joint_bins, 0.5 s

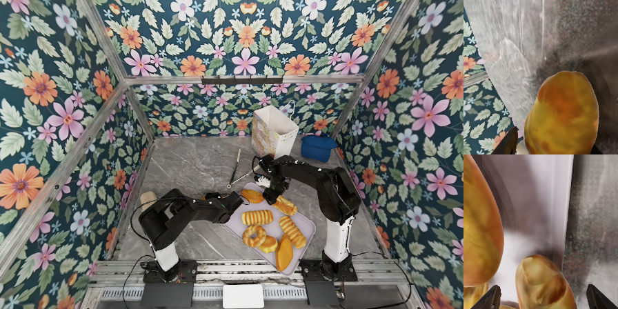R joints 30 114 80 -60 1 -19, 303 -139 42, -7 -6 -100, 75 -66 -1, 77. L joints -47 101 42 -15 -49 29, 296 172 36, 68 38 -63, -61 -17 -77, 53. Camera -115 62 881, 63 0 -77, -1 -100 -1

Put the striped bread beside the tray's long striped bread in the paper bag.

128 128 129 126 128 128 173 128 128 128 128 128 128 146
